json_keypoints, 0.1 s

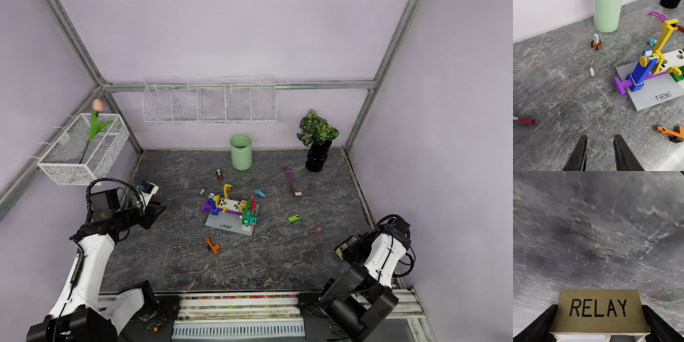R 155 -413 75, 27 9 -96, -52 85 -6, 80. L 287 284 186, 67 -43 -61, -54 -84 -1, 23. Camera -117 -55 878, 63 -1 -77, -2 -100 0
{"right": {"points": [122.7, -424.1, 190.4, 180.5, -456.0, 78.5, 129.0, -370.8, 72.1]}, "left": {"points": [206.8, 334.9, 258.7, 275.7, 265.5, 185.8, 299.0, 302.0, 186.0]}}

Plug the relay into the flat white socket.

{"right": {"points": [117.8, -407.7, 196.4, 183.9, -428.8, 94.4, 151.1, -383.3, 80.1]}, "left": {"points": [206.7, 334.9, 258.7, 275.6, 265.4, 185.8, 299.3, 302.3, 186.2]}}
